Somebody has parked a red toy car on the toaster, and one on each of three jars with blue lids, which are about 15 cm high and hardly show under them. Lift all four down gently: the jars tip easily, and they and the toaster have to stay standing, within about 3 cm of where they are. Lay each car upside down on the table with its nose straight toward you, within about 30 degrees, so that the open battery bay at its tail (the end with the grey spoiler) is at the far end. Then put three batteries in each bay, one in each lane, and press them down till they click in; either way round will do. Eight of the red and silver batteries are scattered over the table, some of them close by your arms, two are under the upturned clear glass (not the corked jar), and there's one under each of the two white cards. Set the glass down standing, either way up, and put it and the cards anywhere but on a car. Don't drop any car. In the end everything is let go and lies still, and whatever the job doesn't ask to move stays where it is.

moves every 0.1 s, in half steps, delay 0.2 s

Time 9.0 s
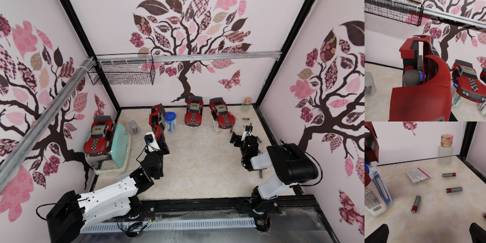C549 R586689387515528595598504483093 L465650357493501600599485507037

L492622475451504636490
L491614477454506633490
L487606480456504631490
L485598481459504630490
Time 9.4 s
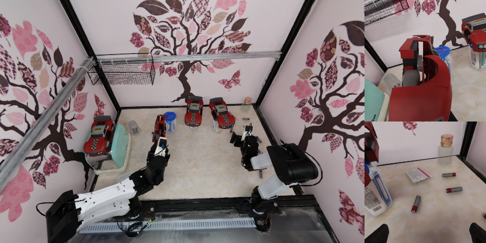C549 R586689387515528595598504483093 L466661353492515599592539502037

L485588481461504626490
L483580481464504623490
L482574484471502609490
L480572484475500600490
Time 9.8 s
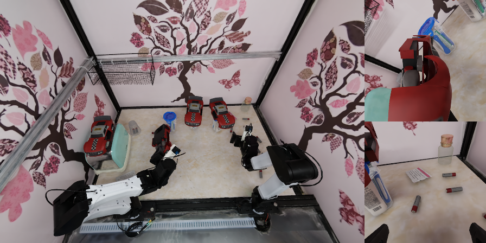C549 R586689387515528595598504483093 L468673351487526596559579486037

L477572487481498580490
L477568489488496564490
L473564490494494546490
L471564490498494535490
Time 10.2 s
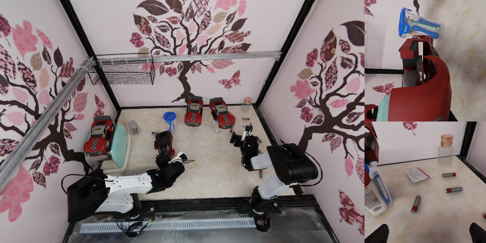C549 R586689387515528595598504483093 L470683350482532593527593473037

L464554487499494531490
L458548485499492531490
L458536485499492531490
L458532485499492531490
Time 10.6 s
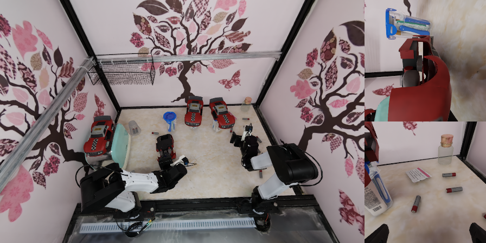C549 R586689387515528595598504483093 L471690351481533592520593471037

L455528483499492531490
L453526484499492533490
L453524484499492533514
L453524484499492533509
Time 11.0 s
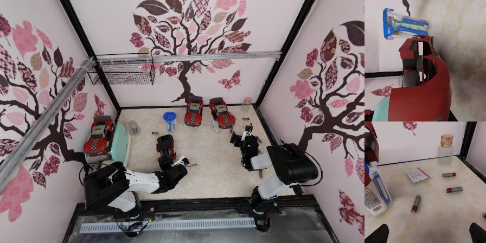C549 R586689387515528595598504483093 L471692351481533593521593471037

L453524484497492533508
L455532481493494534500
L459532483491496533500
L470524486491496525500
